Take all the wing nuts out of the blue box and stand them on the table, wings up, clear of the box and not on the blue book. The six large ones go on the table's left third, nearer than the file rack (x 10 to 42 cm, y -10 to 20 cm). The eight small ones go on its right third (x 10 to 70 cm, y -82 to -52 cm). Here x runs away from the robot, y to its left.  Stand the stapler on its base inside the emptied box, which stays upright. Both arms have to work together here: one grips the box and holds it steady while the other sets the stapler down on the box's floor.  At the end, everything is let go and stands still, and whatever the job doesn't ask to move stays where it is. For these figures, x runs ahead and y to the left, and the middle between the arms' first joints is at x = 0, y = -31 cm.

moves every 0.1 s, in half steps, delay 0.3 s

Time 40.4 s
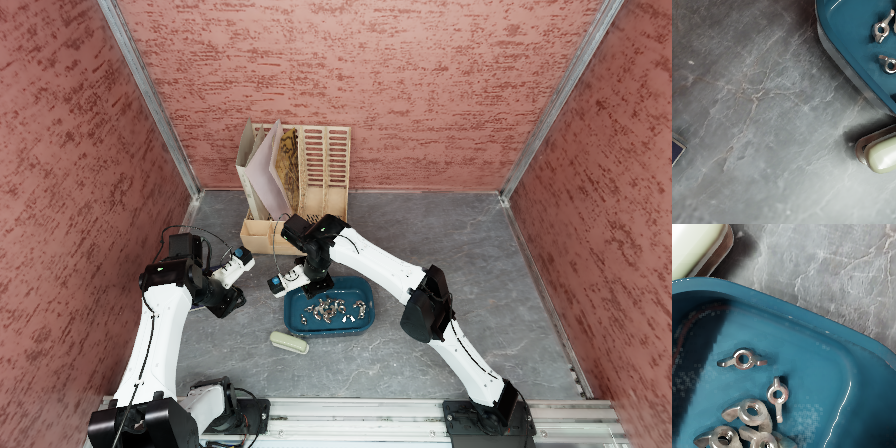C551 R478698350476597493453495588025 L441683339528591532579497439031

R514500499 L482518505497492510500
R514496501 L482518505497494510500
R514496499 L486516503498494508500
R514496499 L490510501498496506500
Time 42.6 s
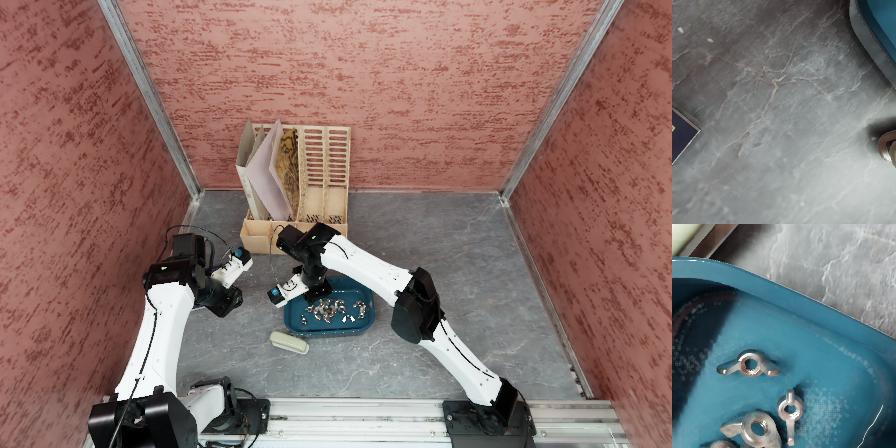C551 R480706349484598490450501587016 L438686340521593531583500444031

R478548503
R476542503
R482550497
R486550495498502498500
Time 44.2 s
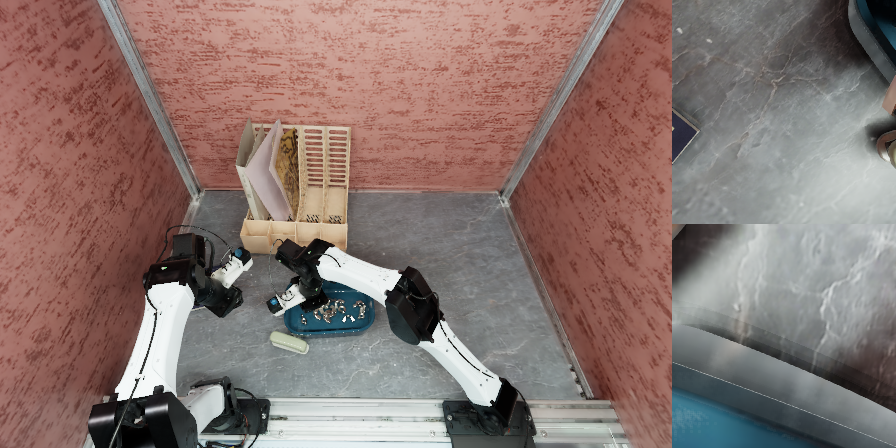C551 R477720349482598492451499587016 L438686340521593531583500444031

R500514500
R500514500
R502514500
R502514500
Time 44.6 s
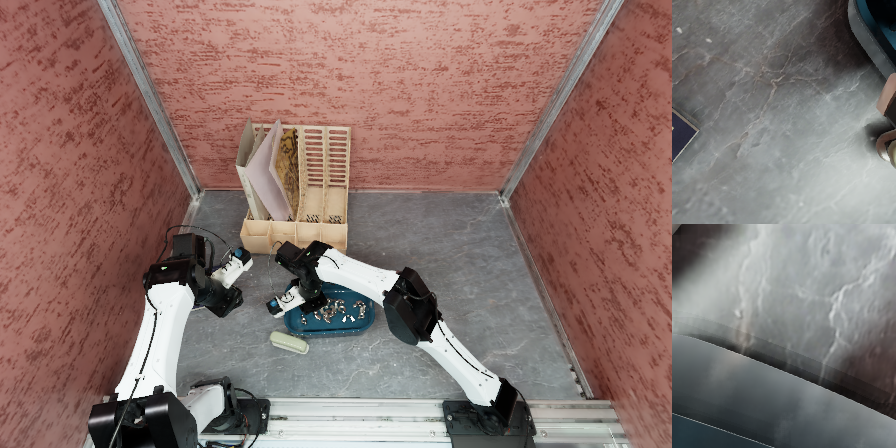C551 R477721348483598491452500587016 L438686340521593531583500444031

R502514498
R502512498
R502514498
R502514498
R502512498
R502506498
R502498498
R502498498498500498495
R502498498500500498495
R502498500500500498495
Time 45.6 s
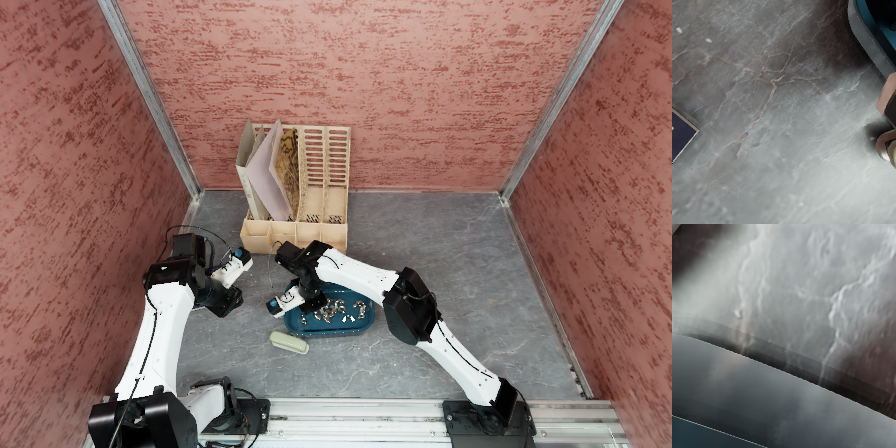C551 R477721348483598491452500588016 L438686340521593531583500444031

R502498500500498498495
R502498500500498498495
R504500500500498498495
R504498500
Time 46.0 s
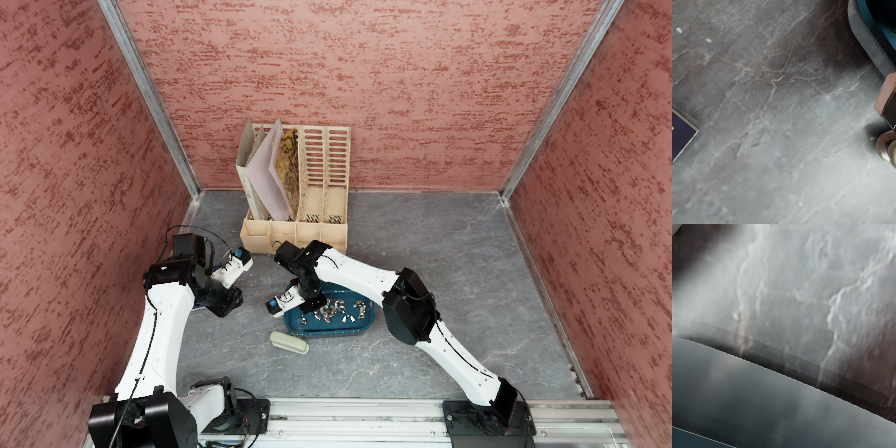C551 R476721348483598490452500588008 L438686340521593531583500444031

R504498500
R504498500
R504498500500500500507
R504500500
R504500500
R504500500
R504500500
R504500500
R504500500
R504500500
R504500498
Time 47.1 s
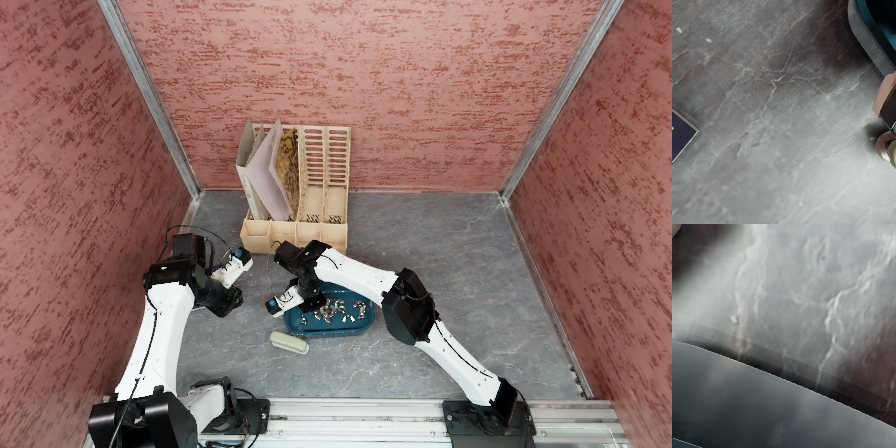C551 R476721348483598490452501588003 L438686340521593531583500444031

hold
R504500500
R504500500
R504500500
hold
R510486495498500496500
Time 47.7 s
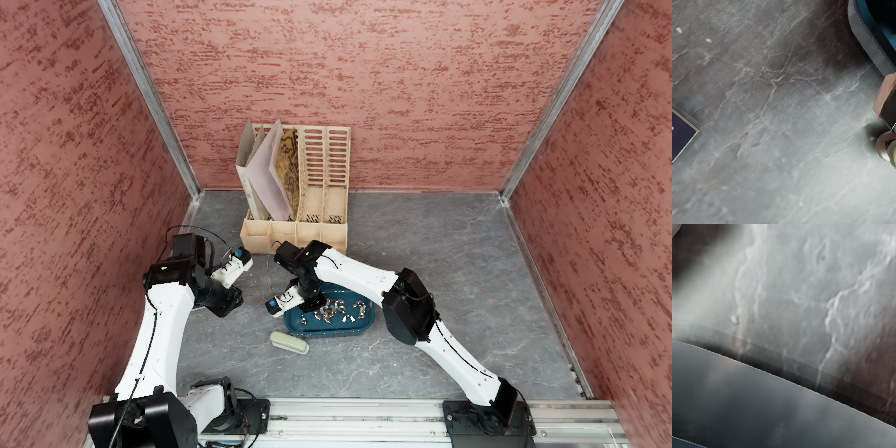C551 R476721348483598490452500588003 L438686340521593531583500444031

R519472489496500492500
R525450487495500490500
R525430485493498490500
R514388503500500502500
R511358515505500512500
R554374539507508514500
R599400562507518514500
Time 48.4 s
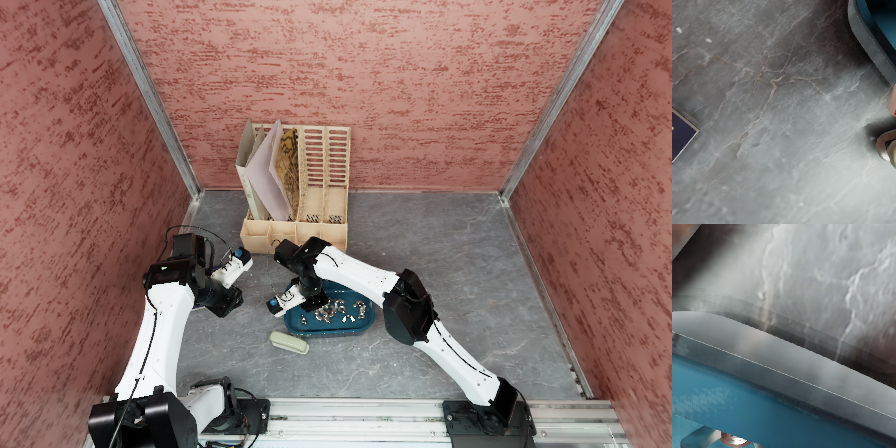C551 R479719348488599489452504588003 L438686340521593531583500444031

R648426571505526510500
R649422583511528517500
R644428580515526521500
R640440572515522519500
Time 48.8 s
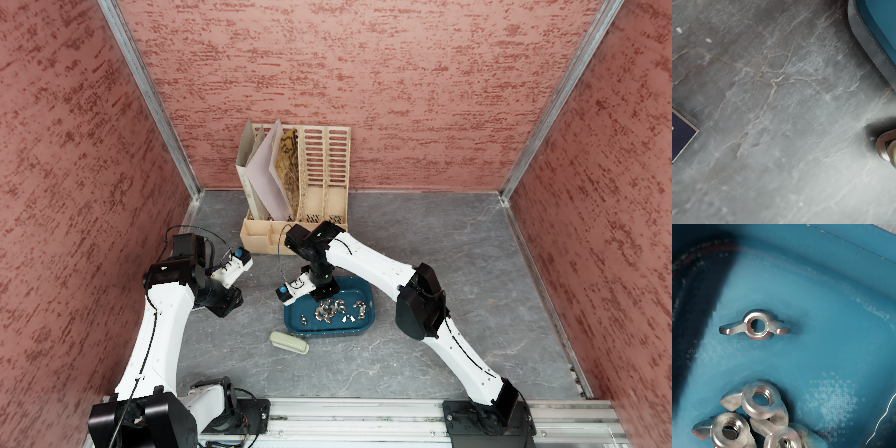C551 R486708350489599488454505589003 L438686340521593531583500444031

R642454566513522515500
R642458566513522515500
R642460566513522513500
R645460564513522513500
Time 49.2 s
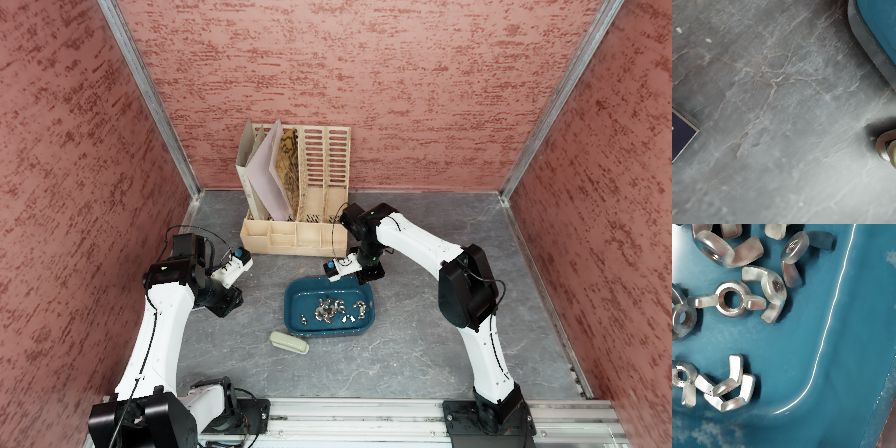C551 R516705362488599490472506596003 L438686340521593531583500444031

R645462564513522513500
R647464561513522511500
R645466560513522511500
R645472560512522509500
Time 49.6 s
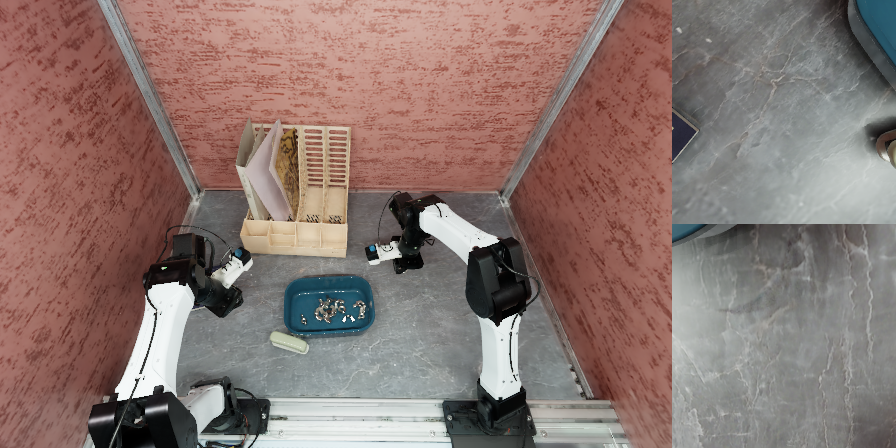C551 R547706373486599492490507599004 L438686340521593531583500444031

R645480564512522509500
R644492568510524509500
R638508566508524506500
R630514566510522507500
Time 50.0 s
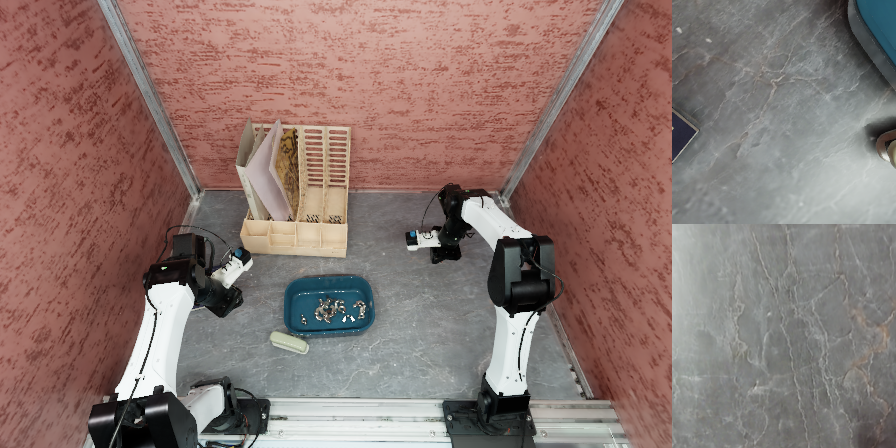C551 R575706382484599497507504600004 L438686340521593531583500444031

R585528551512514507500
R546540537512508505500
R509532517508502506500
R490526507506498506500
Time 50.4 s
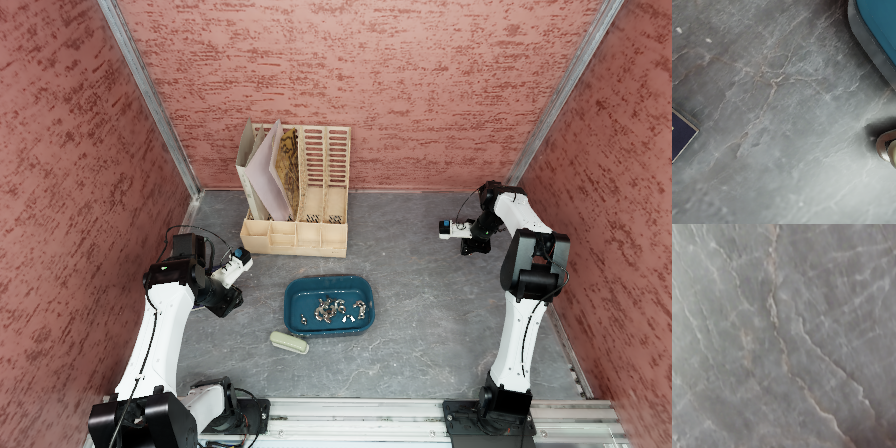C551 R600713393484599502523502597004 L438686340521593531583500444031

R488506507506498506500
R487492511508498506500
R489482515508498506500
R489480513508500506500
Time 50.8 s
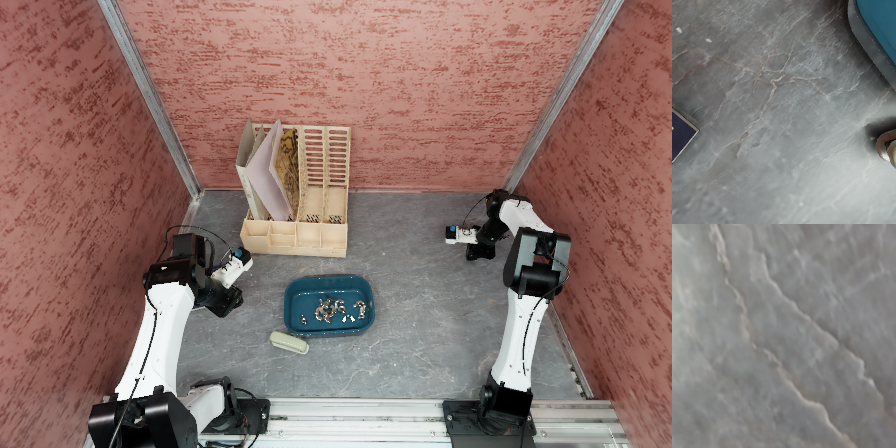C551 R605721393484599501526503597004 L438686340521593531583500444031

R487480513508500506500
R489480513508500506500
R489480511508500504500
R493482510506500502500
R497482510
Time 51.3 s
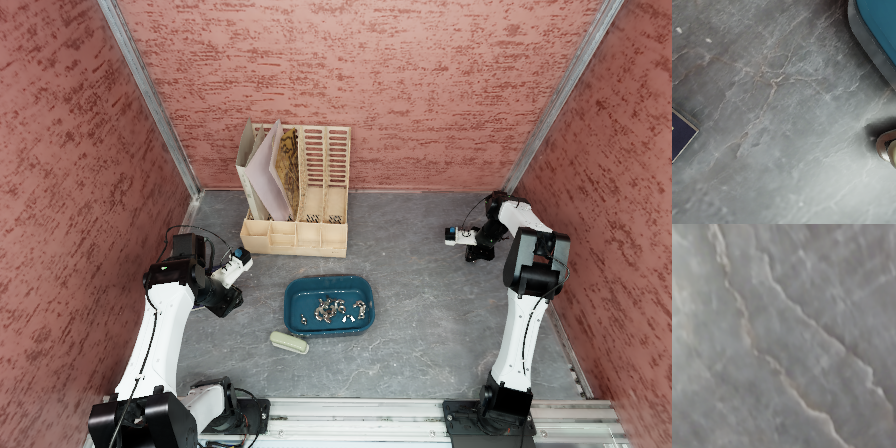C551 R605722393484599501525503597004 L438686340521593531583500444031

R500482508
R502484508
R502486504
R502488502
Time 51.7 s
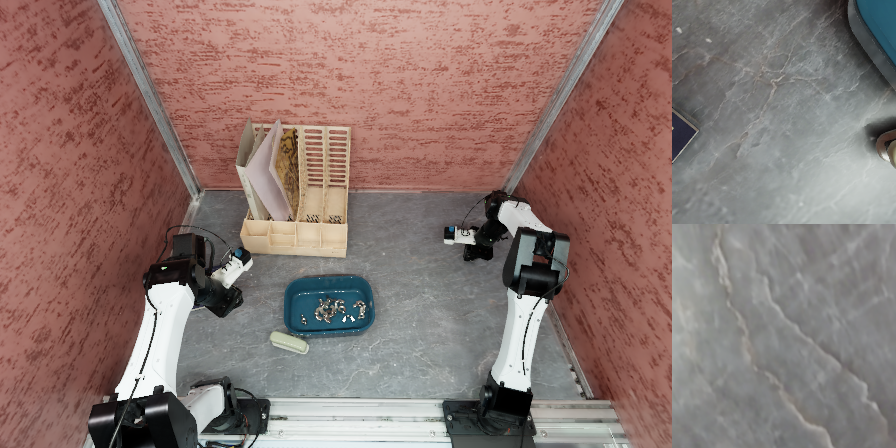C551 R603722394481598502525503597004 L438686340521593531583500444031

R502488502
R502488502
R502490502
R500492500
hold
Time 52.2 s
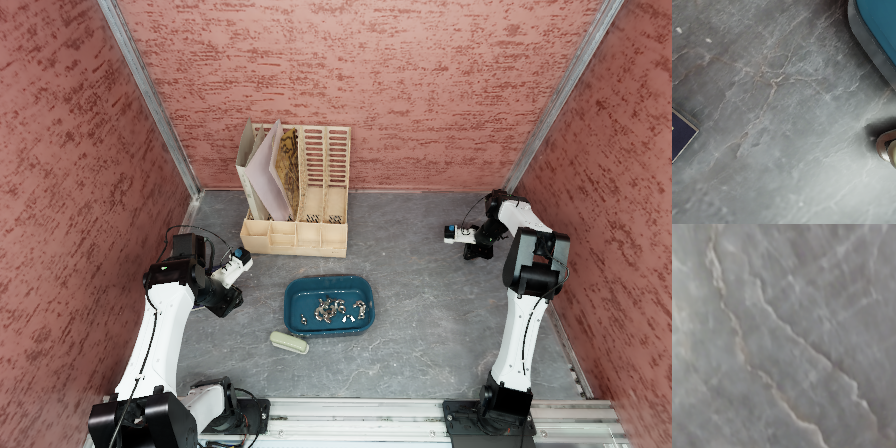C551 R603721394481598503525502597004 L438686340521593531583500444031

hold
R500504496
R502504496
R500504496
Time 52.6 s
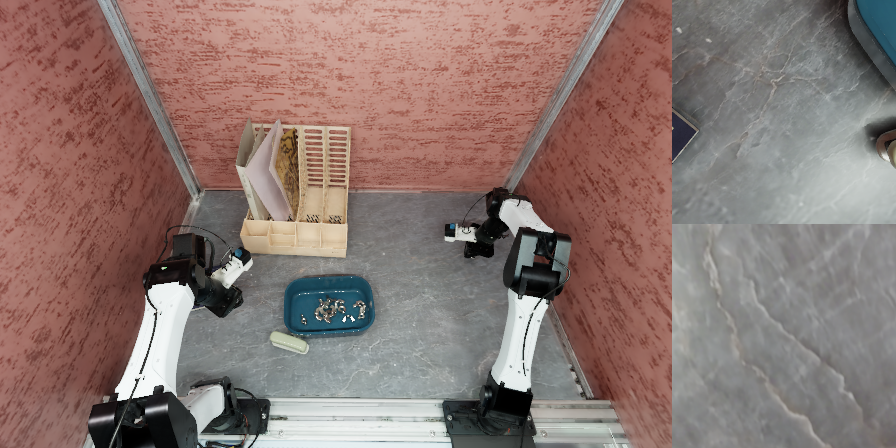C551 R603720395481598505525500597004 L438686340521593531583500444031

R502504496
R502504496
R502504496
R500504496
R500504498
R502508498
R502512500
R502516500
R502518500
R502520498
R500520498
R500520498
R502516500
R500514498498500500514
R500514494496500500513
R501494486494500502508
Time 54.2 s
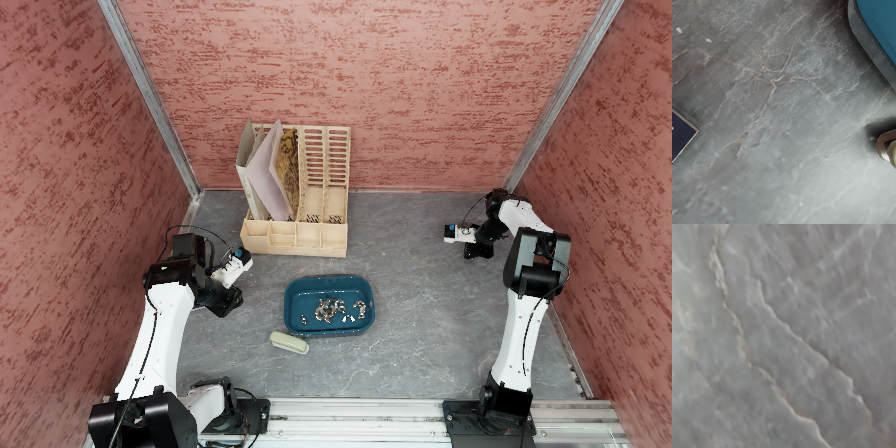C551 R603720394481598504525501597004 L438686340521593531583500444031

R503474478490498503500
R509440478492498504500
R513408485
R518408499502500500500
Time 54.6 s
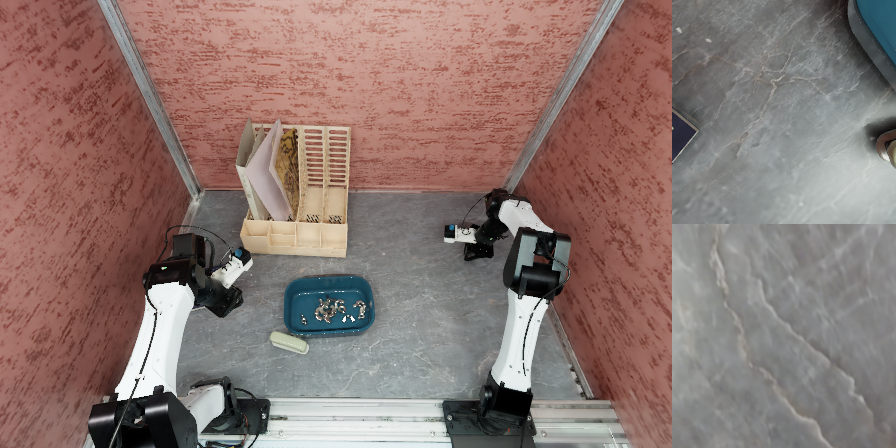C551 R603720393481598503525502597016 L438686340521593531583500444031

R520420505506500498500
R512452501
R506476494
R504490492
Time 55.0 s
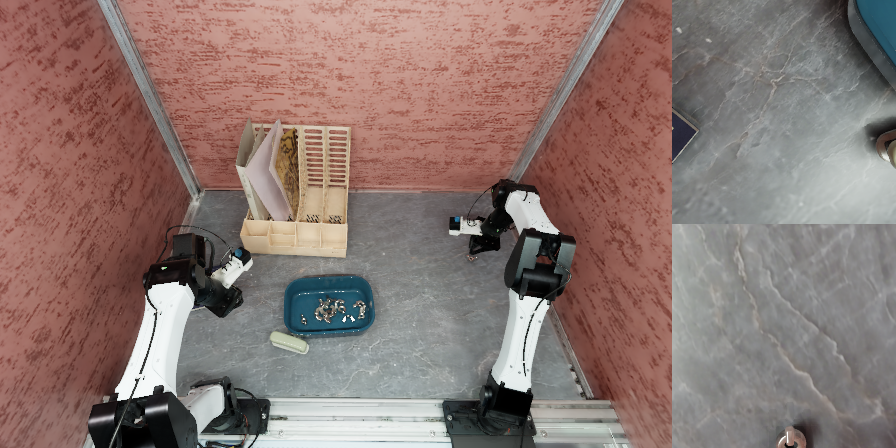C551 R604709394481598503525502597016 L438686340521593531583500444031

R506492496
R506492498
R506492500
R506494500
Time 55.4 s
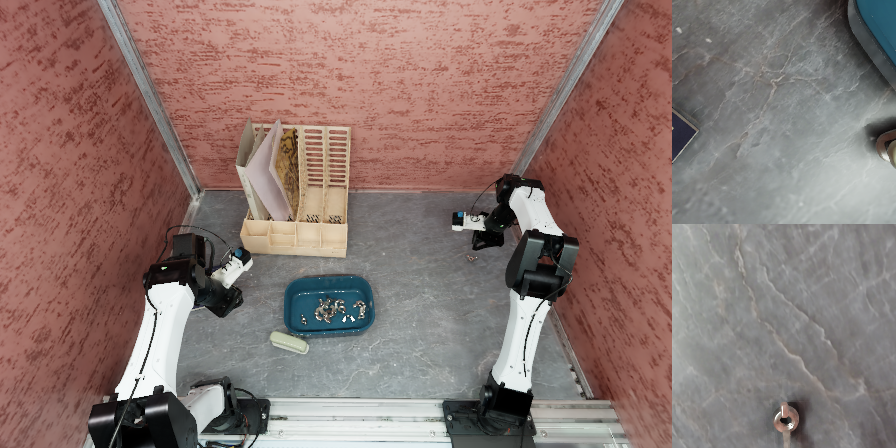C551 R605706394481598503526502597016 L438686340521593531583500444031

R506494502
R502496500
hold
hold
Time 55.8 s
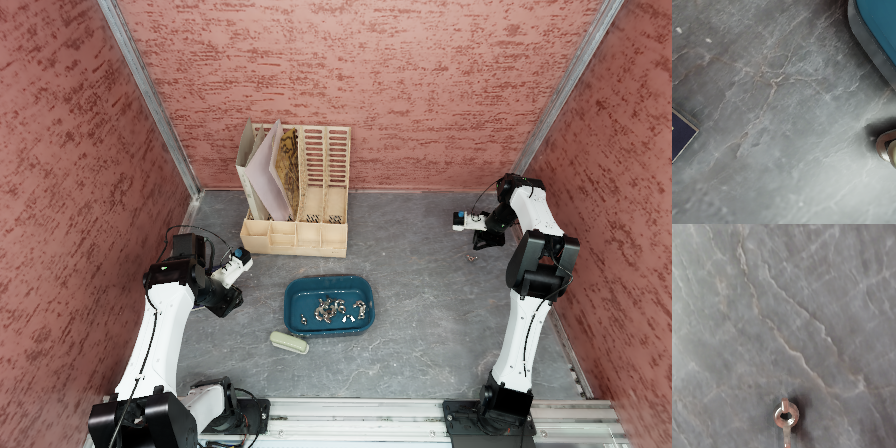C551 R605705394481598503525501597016 L438686340521593531583500444031

hold
R486500499506502498516
R472498500510504497516
R431492478514504493508
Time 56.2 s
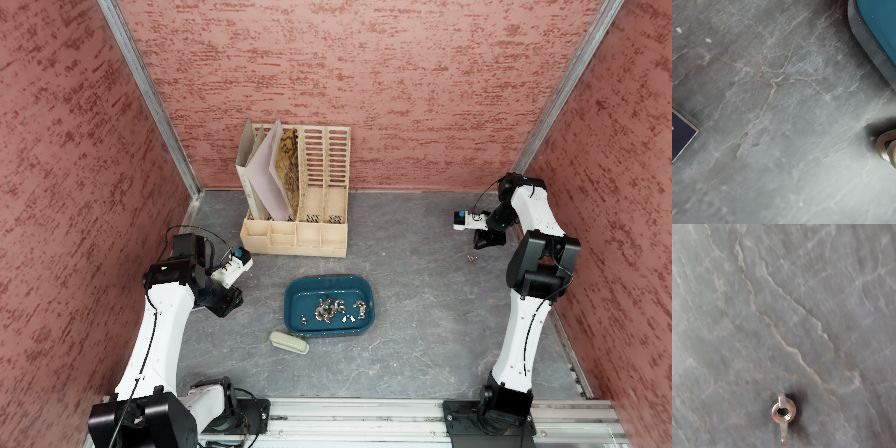C551 R606705394481598504525501597016 L438686340521593531583500444031

R394486468519504491500
R359482448517502491500
R351480445518504493500
R355486440516508493500
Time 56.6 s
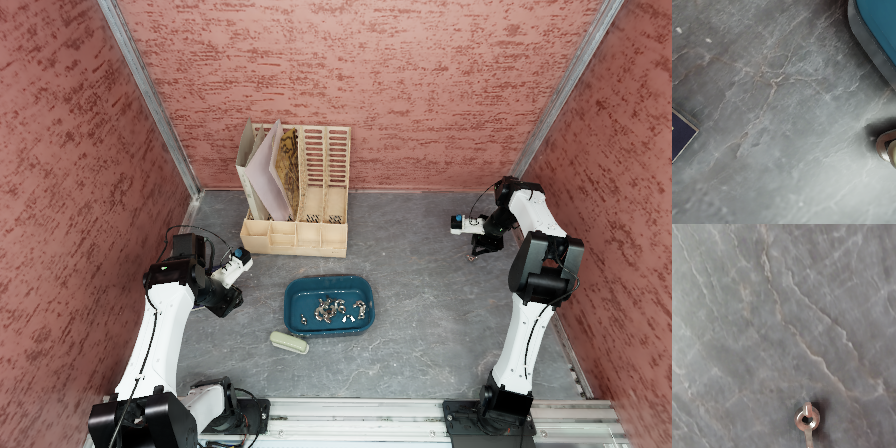C551 R600704389483598504525500597032 L438686340521593531583500444031

R360494432514512493500
R360496432514512493500
R360496432514512493500
R362496432514514493500
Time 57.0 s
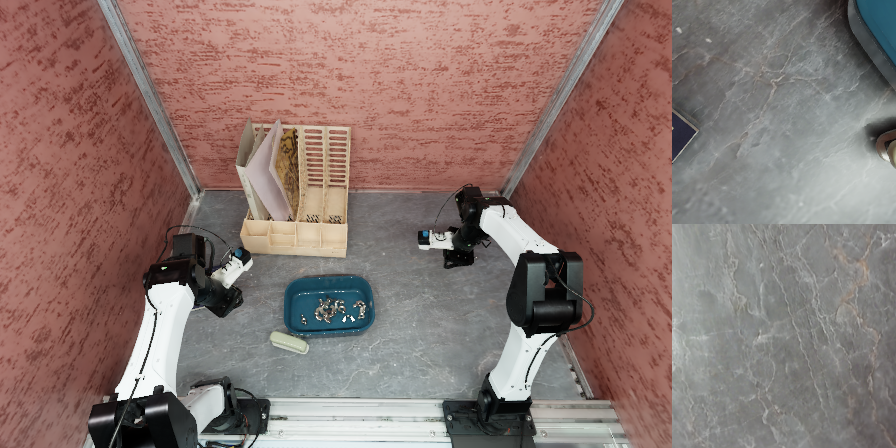C551 R575700375487599509519493598032 L438686340521593531583500444031

R362496430512514493500
R364496428512514493500
R364496428512514493500
R364494428514512493500
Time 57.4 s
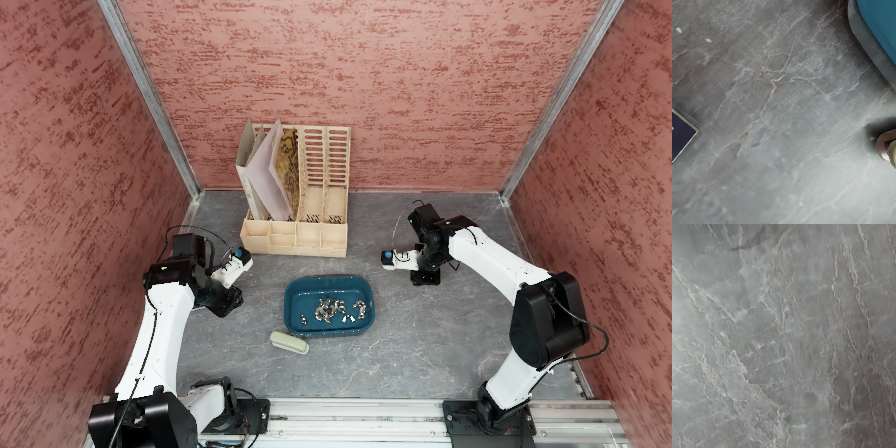C551 R550697360491599514514487598032 L438686340521593531583500444031

R357490436516510495500
R368506454514506499500
R388528467510504499500
R438550490504506496500
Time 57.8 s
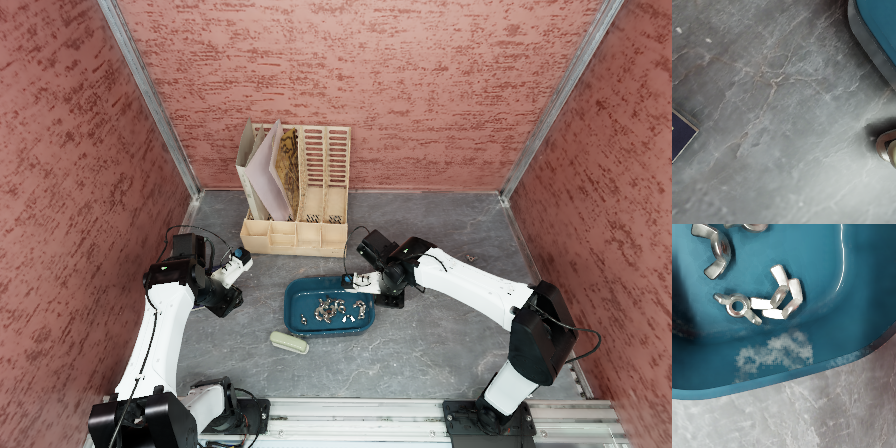C551 R526694345494598520509481598032 L438686340521593531583500444031

R471556508502508496500
R487542517502508500500
R489532515504506500500
R491528512502506500500
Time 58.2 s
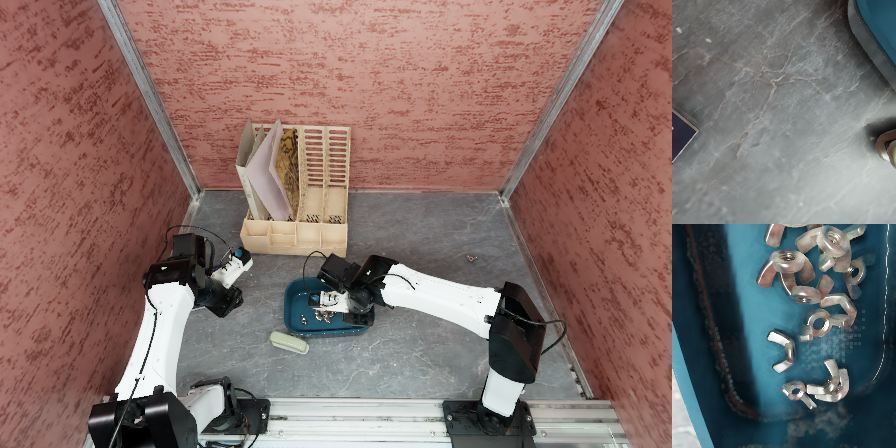C551 R510696337494597523505478597032 L438686340521593531583500444031

R493528510
R493530510
R494530508
R496526508
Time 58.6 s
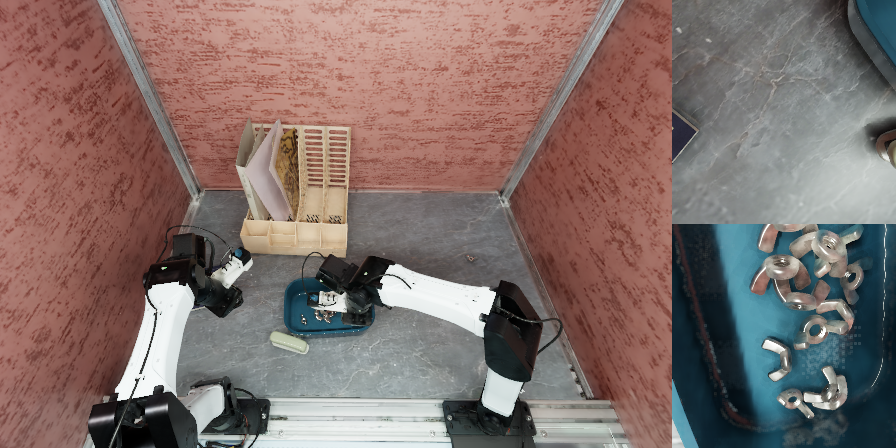C551 R510697338494597523506477597032 L438686340521593531583500444031

R496516506
R496504504
hold
hold
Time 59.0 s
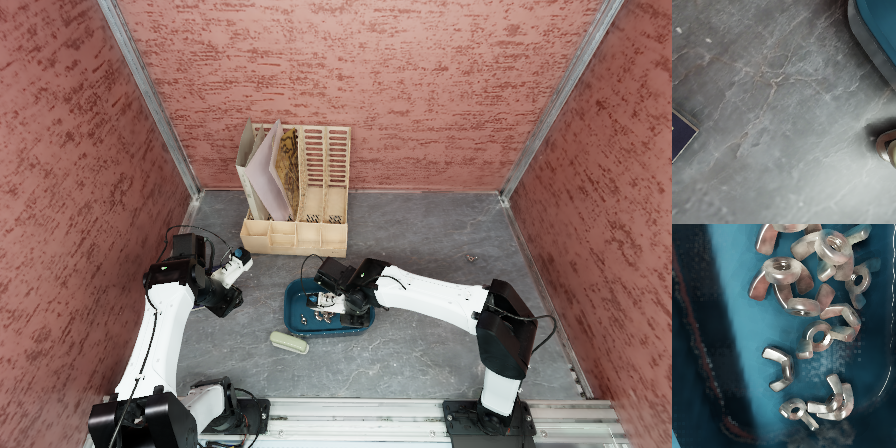C551 R509701338496597523507477597032 L438686340521593531583500444031

hold
hold
R492514508504478502495
R483530517506458506495
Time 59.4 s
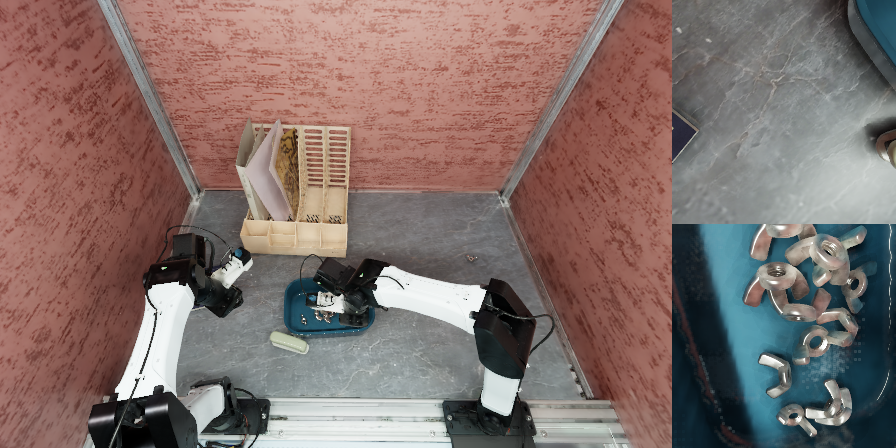C551 R509701339495597524508476597032 L438686340521593531583500444031

R487550521504458504494
R487556523502466504494
R485552519502478504494
R487548511500488504500
R488540507498492504500
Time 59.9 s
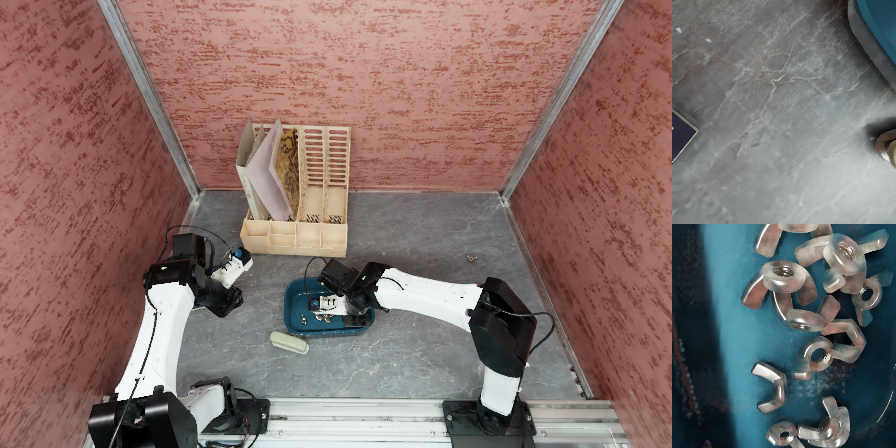C551 R510706341493597525498475597026 L438686340521593531583500444031

R488534507498494504500
R492532504498494502500
R496534498496494500500
R498524496496494500500
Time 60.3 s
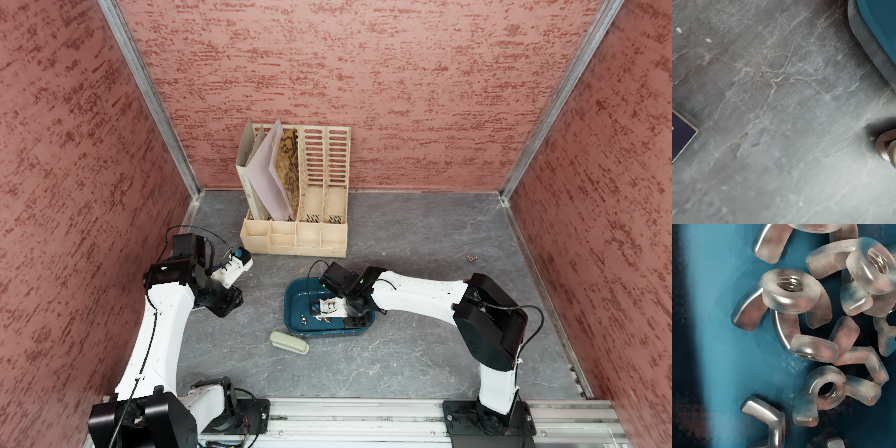C551 R509714344492597525493475596020 L438686340521593531583500444031

R496514496498494502500
R496506496498494502500
R496502496498494502500
R496500496498494502500
